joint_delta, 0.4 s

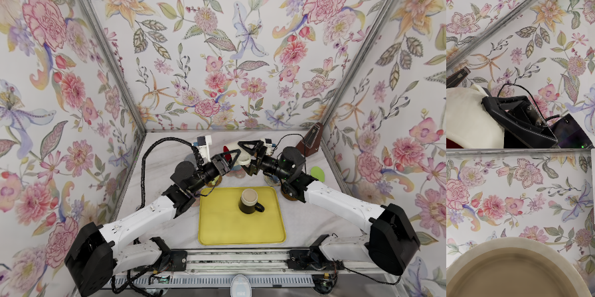R joints 35 74 46 29 -26 93, 301 -5 321, 50 87 1, -3 3 -100, 84. L joints -42 64 39 38 14 -58, 260 17 367, 55 -81 22, -57 -17 80, 40. Camera -150 62 860, 66 0 -75, -1 -100 0

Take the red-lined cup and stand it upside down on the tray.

R395470466477361393459 L579406456435502501540
